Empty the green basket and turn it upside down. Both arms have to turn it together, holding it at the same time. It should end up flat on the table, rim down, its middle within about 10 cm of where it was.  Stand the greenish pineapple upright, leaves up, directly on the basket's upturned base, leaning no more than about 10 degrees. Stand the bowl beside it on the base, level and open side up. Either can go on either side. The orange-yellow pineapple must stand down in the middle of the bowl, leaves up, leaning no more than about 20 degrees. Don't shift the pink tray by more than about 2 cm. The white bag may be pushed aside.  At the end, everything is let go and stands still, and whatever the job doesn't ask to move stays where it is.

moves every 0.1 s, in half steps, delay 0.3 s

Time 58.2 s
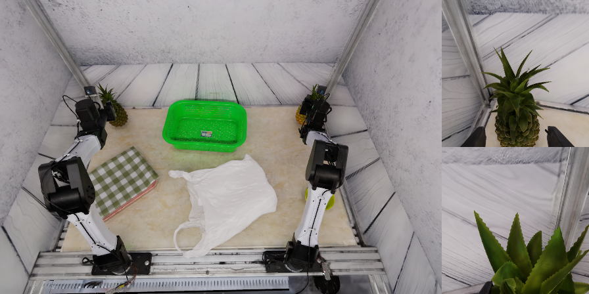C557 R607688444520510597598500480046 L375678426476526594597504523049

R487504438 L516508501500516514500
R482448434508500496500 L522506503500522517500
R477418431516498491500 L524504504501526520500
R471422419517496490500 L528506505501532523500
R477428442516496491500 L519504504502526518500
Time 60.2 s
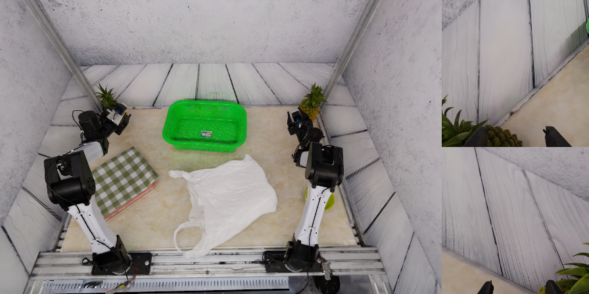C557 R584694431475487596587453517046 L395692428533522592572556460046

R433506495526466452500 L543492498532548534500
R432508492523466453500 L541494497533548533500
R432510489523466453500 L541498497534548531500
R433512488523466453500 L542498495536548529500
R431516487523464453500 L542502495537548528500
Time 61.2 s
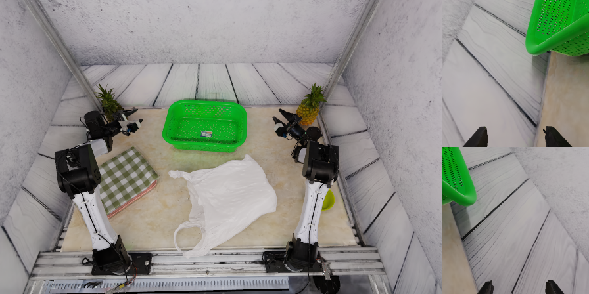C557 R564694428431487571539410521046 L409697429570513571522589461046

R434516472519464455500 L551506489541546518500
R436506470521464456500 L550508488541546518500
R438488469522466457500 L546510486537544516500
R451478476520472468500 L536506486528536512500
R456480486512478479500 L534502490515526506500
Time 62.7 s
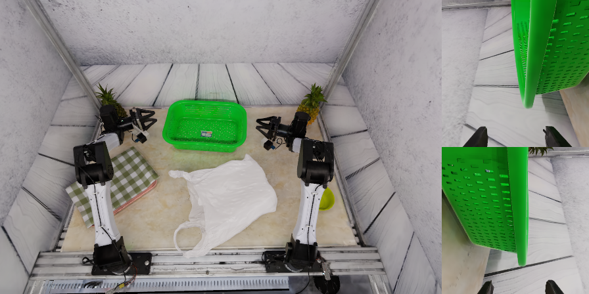C557 R541701421409512539490401506046 L427700429592506538493600501046

R485494497 L508500496492506497500
R485494497 L506502495492506497500
R485494497 L506502495492506497500
R487492498 L505502496492506497500
R491490499 L505502496494504498500
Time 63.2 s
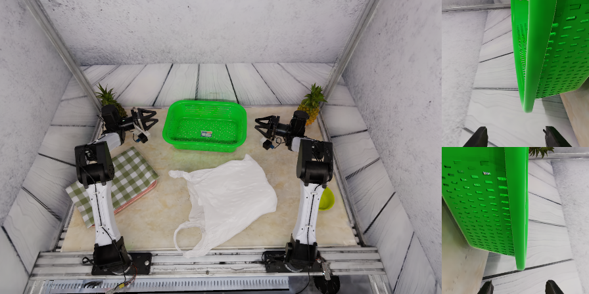C557 R540701421409512539489401506046 L429700429593506537493600501046

R496490499 L504502498
R500490500
R500490500
R502488501
R502488501
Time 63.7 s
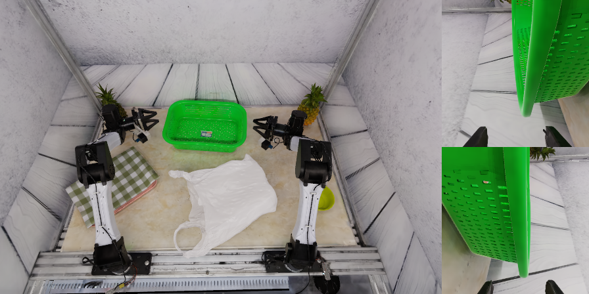C557 R538702421408513537489401508046 L429701429594507535494600498046

R502488501
R502490501
R500490500
R502494501
hold
hold
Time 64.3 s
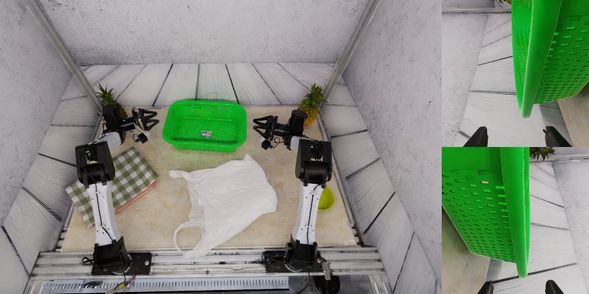C557 R538701421408513537489401508046 L430701428594507534494600498046

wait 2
R481504506500496500500 L518502505500504500500
R466504510500494500500 L535506510501510498500
R462508513500492500500 L539510510500510500500
R460524509494492501500 L541516507497512498500
R467540506489494502500 L535516502494510498500
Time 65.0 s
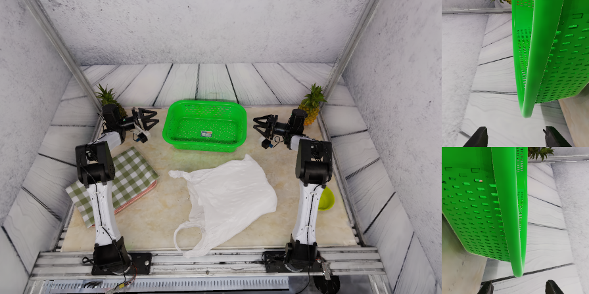C557 R538699421408512537489401506046 L430700429594506534494600499046

R474552506484496501500 L527512504494508498500
R477558506482496502500 L520512502492506497500
R479556505482498502500 L519510501494506498500
R479554505484498501500 L519512501492506497500
R479554505484498501500 L519510501494506498500
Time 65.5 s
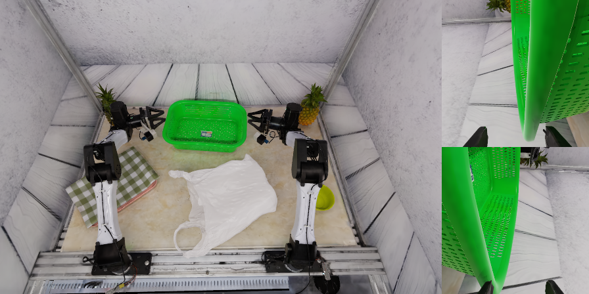C557 R531694423406511533488401499046 L437701431596506528494600501046

R478556507484498501500 L520510502494506498500
R479558505482498502500 L516510501492506497500
R486558503482498502500 L510510500492504497500
R492560502480500501500 L505510496492502497500
R494560501480500501500 L502508497494502498500
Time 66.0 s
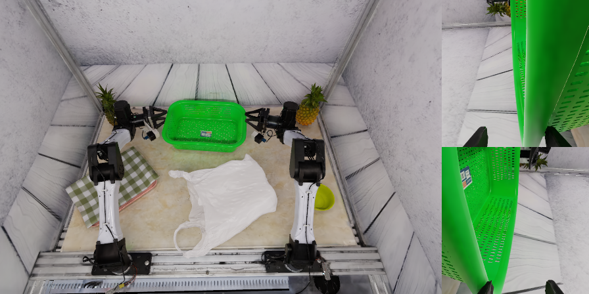C557 R528694424405510531488401498046 L441702432597505525494600502046

R496560499480500501500 L502506497
R496560499483500500495 L502508497494500498495
R496560499483502500495 L502508497494500498495
R497556498483502500493 L501508498496500499493
R497552498483502500493 L501508498497500501493
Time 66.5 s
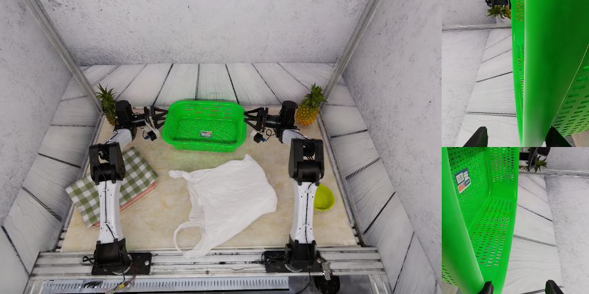C557 R527694425405510530489401498044 L442702432597505524495600501045

R495550497483502500493 L501508498497500501493
R497546498483502500493 L502506497497500501493
R498544496483502500493 L501506498499500502493
R496542495486502500493 L501504498500500500493
R496538495486502500493 L501500498500500500493
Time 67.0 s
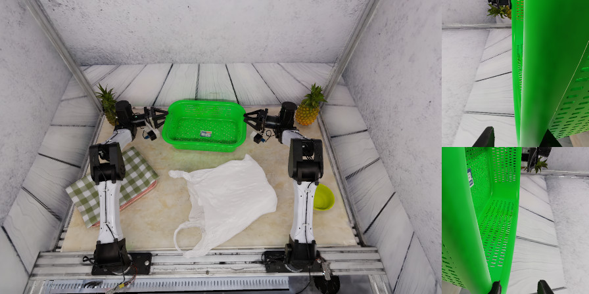C557 R527695425405510529489401498031 L442703432597505524495600499034

R496536495486502500493 L502498501502500501493
R496532495488502499493 L502496501502500501493
R496530495488502499493 L502494501503500499493
R496526495490502500493 L502492501503500499493
R496522495491500499495 L501492503503500499493
